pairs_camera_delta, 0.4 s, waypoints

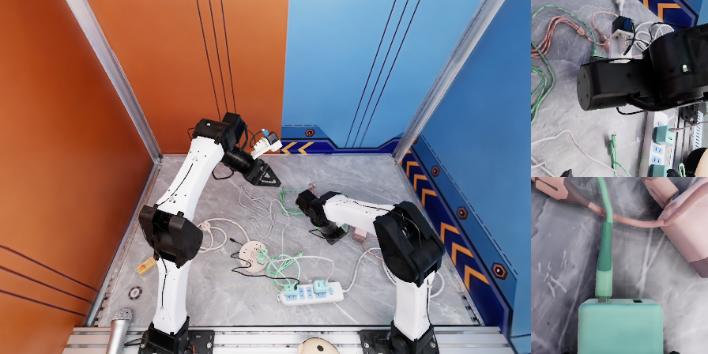R 250 200 845, 45 41 79, 44 67 -59, 54. L 23 9 671, 80 47 38, 28 27 -92, 54. Camera 793, 0 -65 -76

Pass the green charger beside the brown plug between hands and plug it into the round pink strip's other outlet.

R: grip=-43 | L: position x=-1 y=+0 z=-2 rotation rx=+0.4 ry=-0.2 rz=+0.1 grip=+1
